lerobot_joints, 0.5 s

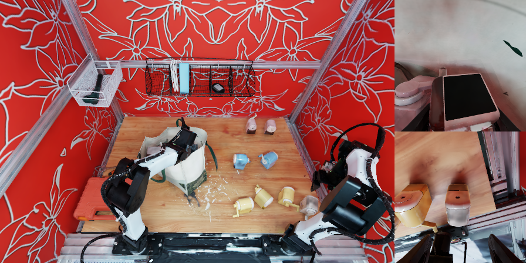R joints -39 91 76 -86 4 -15, 172 -458 143, -17 7 -98, -41 -91 0, 69. L joints -27 101 67 -17 -12 -20, 414 113 104, 63 -11 -77, -9 -99 6, 67. Camera -135 67 880, 65 0 -76, 0 -100 0
{"right_j1.pos": -39.4, "right_j2.pos": 90.6, "right_j3.pos": 76.1, "right_j4.pos": -86.1, "right_j5.pos": 3.6, "right_j6.pos": -14.9, "right_grip.pos": 75, "left_j1.pos": -27.2, "left_j2.pos": 101.2, "left_j3.pos": 66.6, "left_j4.pos": -16.7, "left_j5.pos": -11.8, "left_j6.pos": -19.9, "left_grip.pos": 73}

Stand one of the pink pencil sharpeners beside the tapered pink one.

{"right_j1.pos": -28.3, "right_j2.pos": 81.2, "right_j3.pos": 73.8, "right_j4.pos": -83.1, "right_j5.pos": 1.3, "right_j6.pos": -4.7, "right_grip.pos": 95, "left_j1.pos": -26.3, "left_j2.pos": 96.5, "left_j3.pos": 68.6, "left_j4.pos": -22.7, "left_j5.pos": -10.8, "left_j6.pos": -20.4, "left_grip.pos": 29}
